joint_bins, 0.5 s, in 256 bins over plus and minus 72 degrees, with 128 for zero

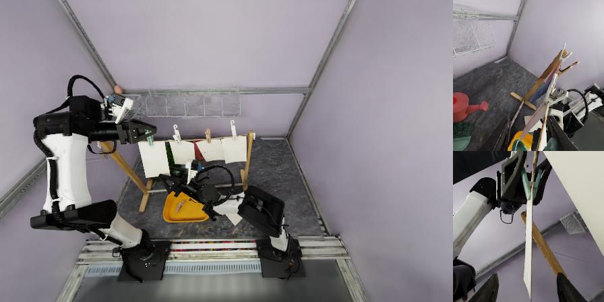R joints 64 113 60 84 -3 41, 224 172 330, 33 79 51, 85 -1 -53, 61. L joints 10 98 131 -90 74 31, 323 201 464, 31 -92 -23, -82 -39 42, 39. Camera -49 -63 792, 64 0 -77, -1 -100 0

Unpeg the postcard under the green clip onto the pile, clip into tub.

128 129 129 128 128 128 0 128 127 127 128 128 128 102
